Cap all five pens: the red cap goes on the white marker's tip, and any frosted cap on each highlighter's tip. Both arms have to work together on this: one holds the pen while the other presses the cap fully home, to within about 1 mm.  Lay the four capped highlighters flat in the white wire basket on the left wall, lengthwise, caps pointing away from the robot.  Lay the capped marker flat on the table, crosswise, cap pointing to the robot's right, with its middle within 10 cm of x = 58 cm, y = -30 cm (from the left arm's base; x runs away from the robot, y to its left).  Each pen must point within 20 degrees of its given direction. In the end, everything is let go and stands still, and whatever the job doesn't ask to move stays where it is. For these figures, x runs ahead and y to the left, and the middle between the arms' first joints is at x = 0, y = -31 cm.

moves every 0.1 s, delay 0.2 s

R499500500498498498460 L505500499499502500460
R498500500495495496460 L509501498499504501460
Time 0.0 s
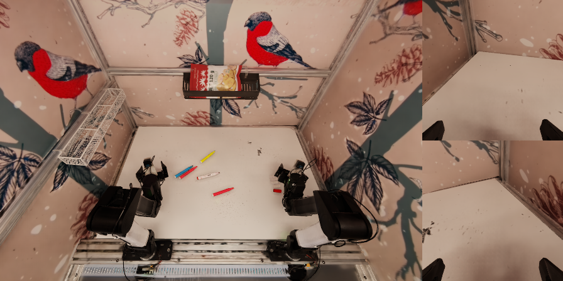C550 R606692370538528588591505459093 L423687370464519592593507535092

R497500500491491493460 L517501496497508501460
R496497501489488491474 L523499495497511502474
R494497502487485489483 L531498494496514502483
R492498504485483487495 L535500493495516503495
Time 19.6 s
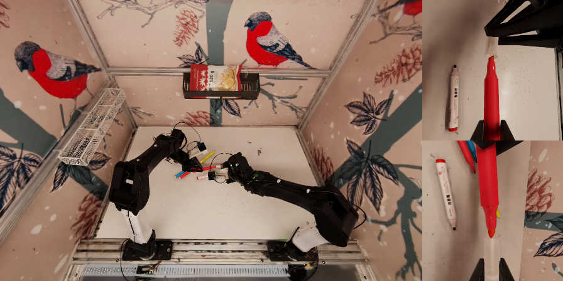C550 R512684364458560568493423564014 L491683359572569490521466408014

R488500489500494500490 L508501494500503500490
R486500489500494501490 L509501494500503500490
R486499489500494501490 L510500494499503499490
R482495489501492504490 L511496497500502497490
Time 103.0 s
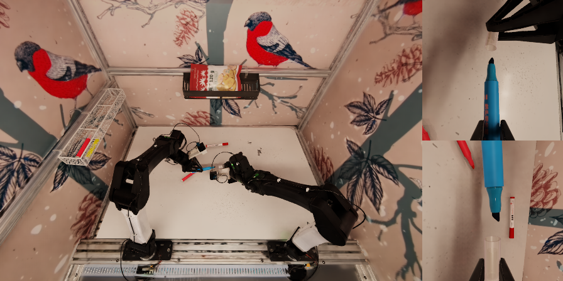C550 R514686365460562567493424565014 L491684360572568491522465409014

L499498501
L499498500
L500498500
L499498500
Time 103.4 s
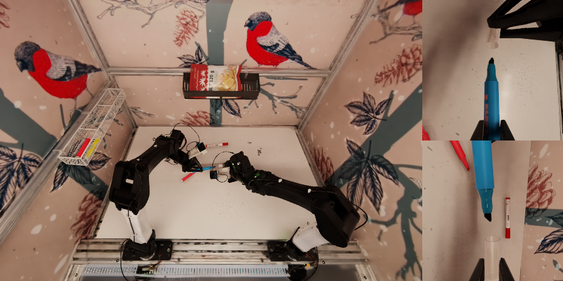C550 R514684366459561568494423564014 L491684360573568491522465409014

L499498500
L499498500
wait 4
R498501497 L501500499
R495500495500499500490 L503500498500501500490
R493500493500498500490 L504501497
R491501491500497500490 L506501495499502501490
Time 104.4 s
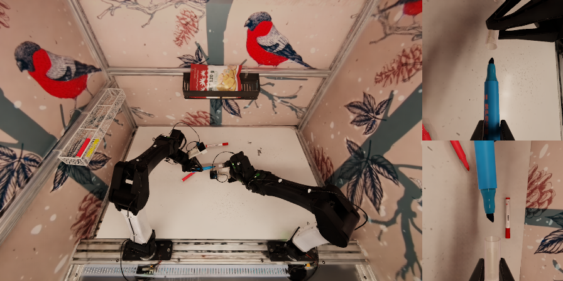C550 R514684366459561568493423564014 L491683360573568492521466409014

R490501490500496500490 L506502495
R490501491500497500490 L507502494499502501490
R490502490500496500490 L508501494499502501490
R489502490500496500490 L508501495499502501490
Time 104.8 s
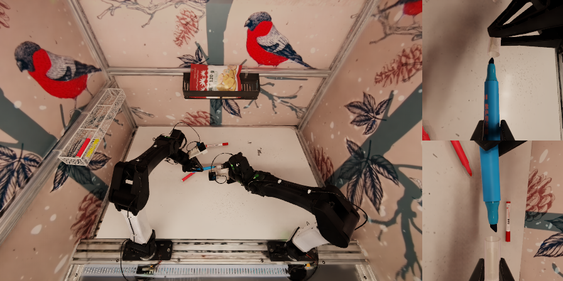C550 R512684364458560568492423564014 L491683359573568491521466408014

R489502489500496500490 L508502495499502501490
R488502488499496500490 L509502494499503501490
R481498486499493503490 L513499496501503498490
R475494484499490506490 L516495498502503496490
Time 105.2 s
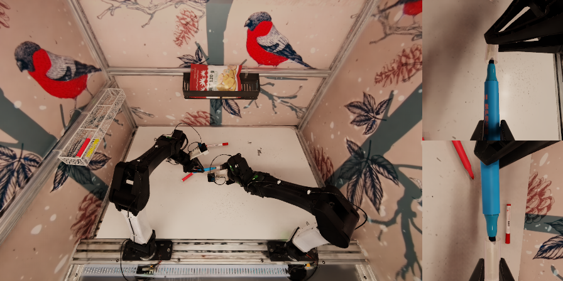C550 R510684362457560567490423563014 L493683358572568490519466408014

R474491485500490507490 L516493501502502494490
R473489485500489508490 L516491502503503493490
R469487484500488509490 L518489503504503492490
R469487484500488510490 L518489503504503492490
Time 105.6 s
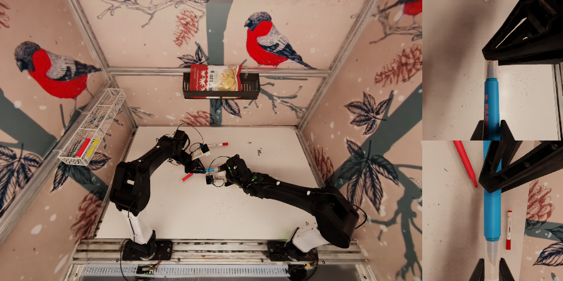C550 R508684360454560565489423563014 L494683357573568488517466408014

R466485482500486511490 L520488503505504491490
R464484480500485511490 L521487503505504490490
R461482479500484512490 L522486504505504490490
R459481478500483513490 L524485504506504489490
R457480476500482514490 L525484504506505488490
R455478475500481514490 L526483504507505487490
R455479475500482514490 L525483504507505488490
R455479475500482514490 L525483504507505488490
R456479476500482514490 L525483504507505488490
R456479476500482514490 L525483504507505488490
R455479475500482514490 L525483504507505488490
R455479475500482514490 L525483504507505488490
R456479476500482514490 L525483504507505488490
R456479476500482514490 L525483504507505488490
R456479476500482514490 L525483504507505488490
R467485482500487510490 L518488504505504491490
R479492489500492506490 L511494503503502495490
R491498495500497503490 L505499501501501498490
R503504500500502499490 L498503500499500502490
R503503500500501499514 L497503500
R504503500500501499514 L497503499
R504503499499500499512 L498503499
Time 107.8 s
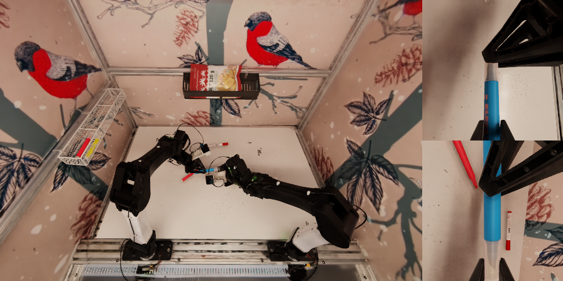C550 R507683360453560565489423563014 L495683357573568488517465408014

R504504499 L497503499
R513502497 L487500497
R521500495 L477498496
R533501494497501498500 L466489495501494503490
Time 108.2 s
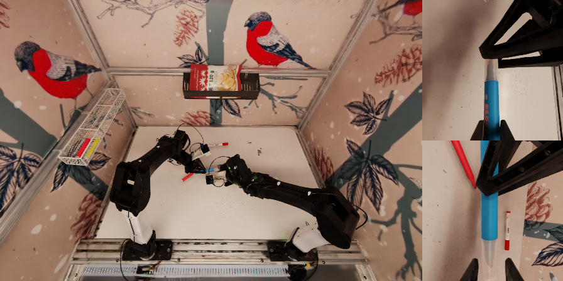C550 R508682360453559565489423562027 L495683357573568488516466407014

R540506492494500497500 L461483493502490505490
R540513491492499495500 L461480491503488506490
R541522491487498494500 L461483490502487508490
R540529491483498493500 L460488491499485509490
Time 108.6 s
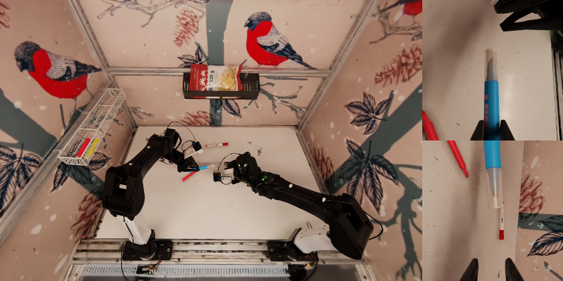C550 R517677361453557568492421561027 L485676357573568496522470407014

R542533492480498493500 L458491492498484510490
R530529489483497494500 L468498493496487509490
R528525489483496496500 L468498493496487509490
R528520490483496497500 L466496493496486508490
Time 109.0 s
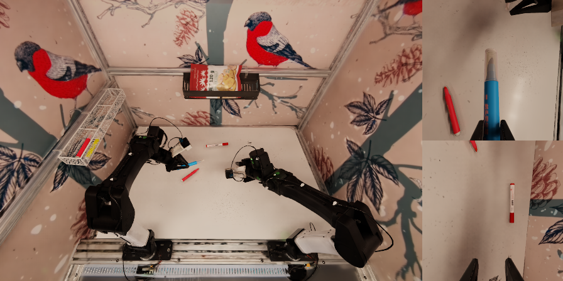C550 R531681362458566562492429570027 L474667356570570511536478409014

R534519493482496497500 L459491494498483509490
R526516493485497497500 L467493495498486508490
R525521491483495497500 L469490496499487508490
R527526489480495496500 L466488497499486508490
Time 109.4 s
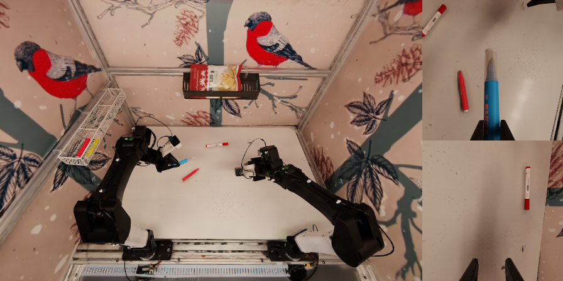C550 R543684363460573555491438578027 L464662355565573521549482414014

R534529491478496496500 L459484499500483508490
R527525489481497497500 L467487498500486507490
R525525486480496498500 L468487497500487507490
R527525486479496498500 L466487497499486507490
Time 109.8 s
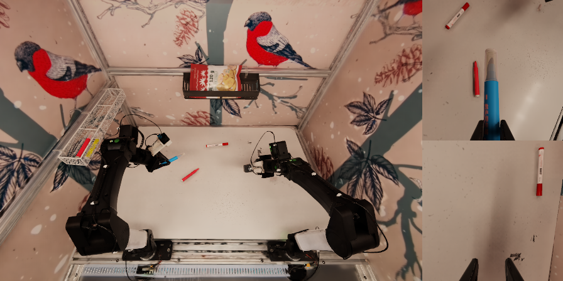C550 R553686365462580546490447584027 L454655354557575532560488421014

R533525488477496498500 L458483499500483508490
R526523486480497499500 L467488499500487507490
R524523483479496499500 L468487498500487507490
R525524482478496500500 L465487497499486506490
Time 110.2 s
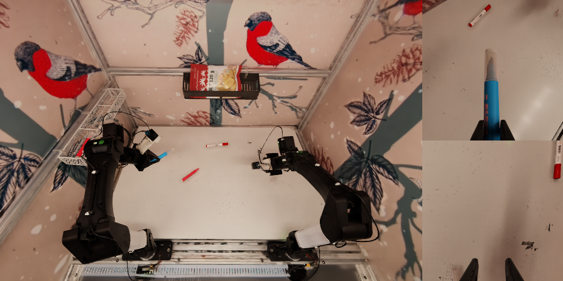C550 R564690366465586537490458590027 L444648354549576543571494429014

R532525485476497500500 L458482498500483507490
R526523483479497500500 L466488498500487506490
R523523480478497500500 L467489498500487506490
R522524479476496500500 L465488497500486506490
